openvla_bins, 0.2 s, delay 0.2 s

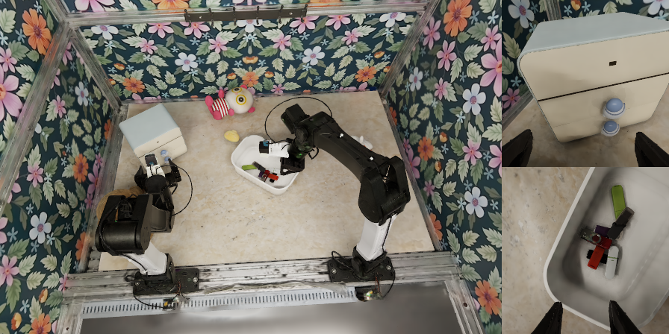R 110 -1 988, -31 47 82, 10 -84 53, 40. L -330 -5 1029, -34 -68 65, 94 -26 22, 92. Camera 994, -1 -49 -87

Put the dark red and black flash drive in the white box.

128 128 128 128 128 129 111 128 128 128 128 128 128 255
